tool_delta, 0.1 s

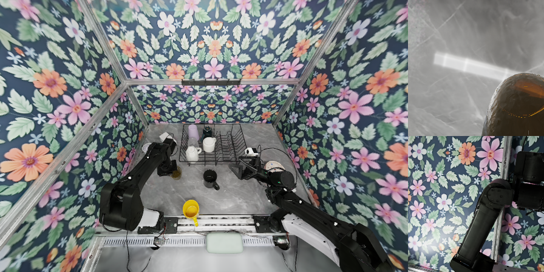R 141 498 253, -91 -29 30, -27 96 11, 94. L -203 697 284, -4 100 -5, 96 5 27, 5. Camera 801, 0 77 63, 100 0 0

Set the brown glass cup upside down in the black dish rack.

R501499505500501498501 L471497454496501502495
